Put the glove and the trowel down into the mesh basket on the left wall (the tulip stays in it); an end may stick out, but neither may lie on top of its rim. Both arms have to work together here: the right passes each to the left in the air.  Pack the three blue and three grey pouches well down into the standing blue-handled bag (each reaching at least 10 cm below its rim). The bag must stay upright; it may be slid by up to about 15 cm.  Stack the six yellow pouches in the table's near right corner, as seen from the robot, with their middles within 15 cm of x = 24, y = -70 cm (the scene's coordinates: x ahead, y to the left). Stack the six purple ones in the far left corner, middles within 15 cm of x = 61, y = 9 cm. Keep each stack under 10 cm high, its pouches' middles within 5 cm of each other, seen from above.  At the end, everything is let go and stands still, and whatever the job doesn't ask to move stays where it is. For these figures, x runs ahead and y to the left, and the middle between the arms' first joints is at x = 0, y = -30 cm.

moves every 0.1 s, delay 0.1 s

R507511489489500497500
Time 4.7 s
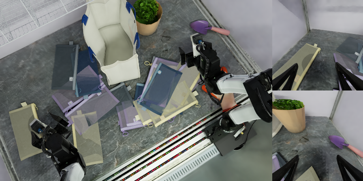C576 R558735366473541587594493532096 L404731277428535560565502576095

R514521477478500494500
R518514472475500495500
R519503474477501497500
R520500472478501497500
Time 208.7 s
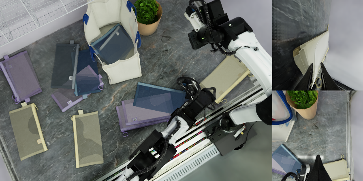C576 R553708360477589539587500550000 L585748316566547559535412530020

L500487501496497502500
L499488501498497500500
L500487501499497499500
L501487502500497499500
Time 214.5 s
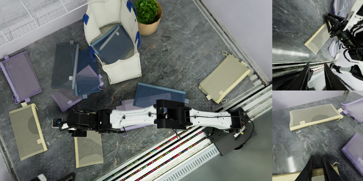C576 R422751276423564498497500600026 L440729226528573563530431566036

R500515495 L502499502
R501511495
R502508496
R503508497
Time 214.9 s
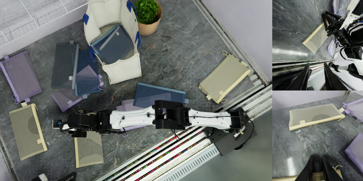C576 R422752275422562497496500600026 L441728227529571564528430566036

R503508498
R503508499500499497500
R503508499500499497500
R503507499500499497500
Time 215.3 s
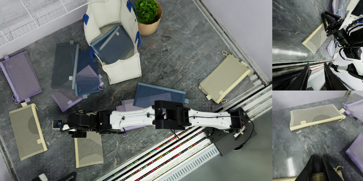C576 R421752275421562497496500600026 L441728227529571565527429565036

R503507500499500497500
R503507500499500497500
R503507500
R504507500
R504507501
R504507501
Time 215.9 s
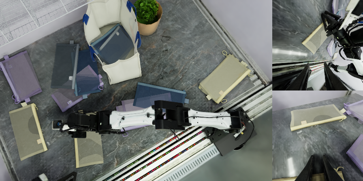C576 R421752275421562496495500600026 L441728227529571565527429565036

R509503506500505499500
R515499512499511501500
R523500516499514501500
R529499519499517499500
R533500523499520497500
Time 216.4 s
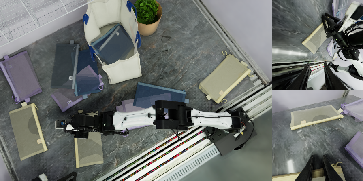C576 R424752275419559499499501600026 L441729227529571565527429565036

R536500527499524497500
R542501529499528497500
R545502529499532497500
R547504521500529495500
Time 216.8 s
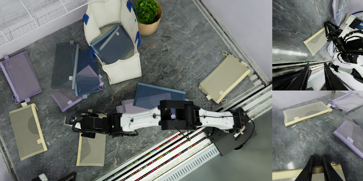C576 R434752279420559512516502599026 L441729227529571565527429565036

R548506514500525494500
R537506511500518494500
R526505511500512495500
R519498512500509494500
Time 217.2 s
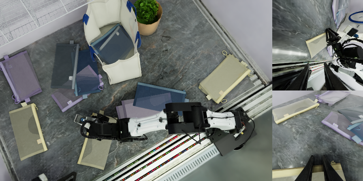C576 R443752280425560526534502594026 L441729227529571565527429565036

R518490513500507491500
R515480513501506491500
R511470513501505493500
R502456513500505499500
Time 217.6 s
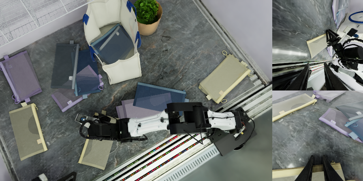C576 R445753280430565527536500593026 L441729227529571565527429565036

R494442513500504505500
R491443511500504508500
R489444511500504511500
R487443510500504513500
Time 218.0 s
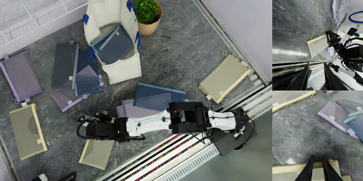C576 R448753281436572528536496593026 L441729227529571565527429565036

R485443510500504514500
R493443510499499509500
R502443509498495505500
R507442510497493503495
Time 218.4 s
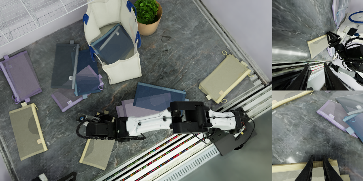C576 R449752281439574527536496593026 L441729227529571565527429565036

R510444509498492502495
R513452508498491500492
R516460507498490499492
R518464507498490498492
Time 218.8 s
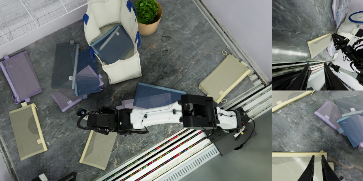C576 R454744284443580520529497596018 L441729227529571565527429565036

R518463508498490498493
R516461507498490499494
R515460507498490500495
R515460507498490500495
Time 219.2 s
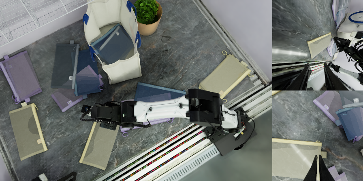C576 R463743287452587513521498598005 L441729227529571565527429565036

R516460507499490501500
R511458510499492503500
R507456512500494505500
R500459510501496507500
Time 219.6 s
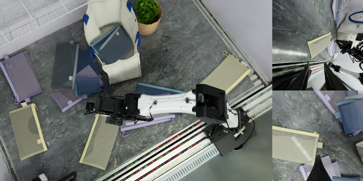C576 R470741289459591506514499599000 L441729227529571565527429565036

R494462506501497509500
R489463503502498511500
R486462503502498513500
R485461504502499513500
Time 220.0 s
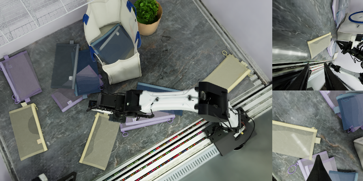C576 R473740290463593504512500599000 L441729227529571565527429565036

R485461504502499513500
R485464503502499512500
R487473503501499510500
R491486502501500506500
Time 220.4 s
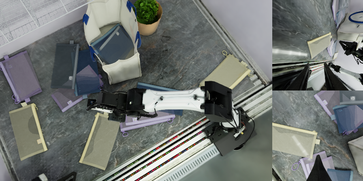C576 R471733290456590505511500599000 L441729227529571565527429565036

R496498501
R500504501
R501504501
R501504501
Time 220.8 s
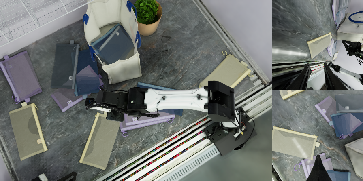C576 R469730291452587505510500599000 L441729227529571565527429565036

R501504501
R501504501
R501504501
R501504501
R501504501
R501504501
R500526490499498491500 L503503502504509500500
R498549479498495482500 L505507503509517499500
R494560476498495482500 L507510505512523497500
R497563475499495484500 L508510506513525497500
R503546482499496490500 L507509506513525499500
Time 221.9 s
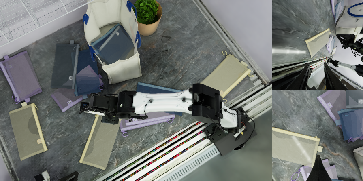C576 R465741287461592503508500600000 L443731228542563565528423557036

R500527491500498496500 L504509505514525500500
R498515496 L503511505513523498500
R499515497 L503513505511521495500
R507520496 L502509503508515498500
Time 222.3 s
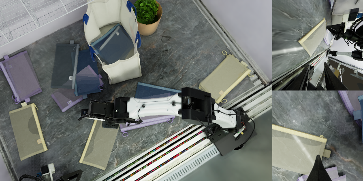C576 R465749285465594502506500600000 L445735230561551561532414540036

R515525496500499495500 L501504501505509501500
R515522496499499495500 L500500500503506503500
R509513496500499496500 L500499500502505503500
R511513496500499496500 L500499500501504502500
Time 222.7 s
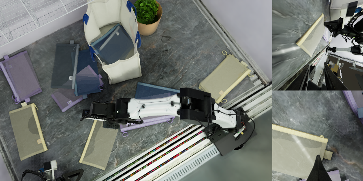C576 R465752285464593502506499600000 L446737230566546559532412533036

R511513496499499495500 L500499499501504502500
R511513496499499495500 L500499499501503501500
R512513496499499495500
R512513496499500495500 L501498499
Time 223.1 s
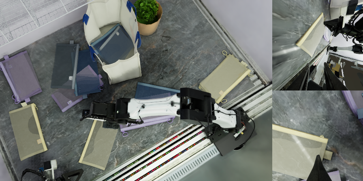C576 R465752285464593503506499600000 L445737230567547558535412532036

R512513496499500495500 L502498500
R512512497499500495500 L502498500
R512512497500499494500 L502498500
R512512496499499494500 L501498500
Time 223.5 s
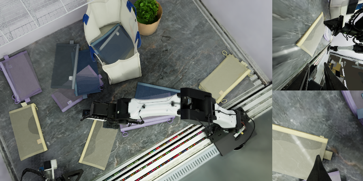C576 R465752285463593503506499600000 L445737230567548557536412531036

R512512496499499494500 L501498500
R512512496499500494500
R511512497499500494500
R510511497500500495500
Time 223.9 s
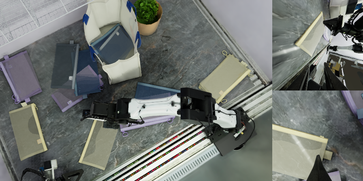C576 R465752285463593503506499600000 L446737230568547557535412531036

R510511497500499495500
R510511497500499495500
R510511497500499495500
R510511497499500495500
R510511497499500495500
R510511497499500494500
R510511497500499495500
R510511497500499495500
R510511497500499494500
R510511497499500494500 L499512506500494503500
R510511497499500495500 L498524513500488505500
R510511497499500495500 L503530515501486505500
R510511497500499494500 L505531516501486505500
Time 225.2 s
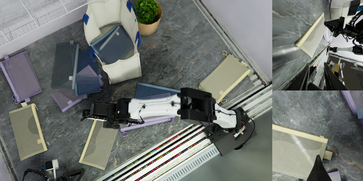C576 R465752285463593503506499600000 L447740231565547560533412533036

R510511497500499494500 L502530511501491506500
R510511497500499494500 L498529507501495506500
R510511497499500495500 L497527504501497503500
R510511497499500495500 L499524503501498501500
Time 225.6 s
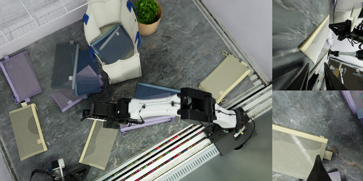C576 R465752285463593503506499600000 L450747233561548564531412536036

R510511497499500494500 L500517503
R510511497500499494500 L499512502501498503500
R510511497500499495500 L498513506500498506500
R510511497500499495500 L498514511500497506500
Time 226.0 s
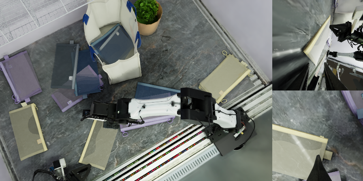C576 R465752285463593503506499600000 L451749234562543566525410536036

R510511497499500494500 L500514514499498507500
R510511497499500494500 L500514515499498508500
R510511496499499494500 L501513515500498509500
R510512495499499494500 L502511515500498508500
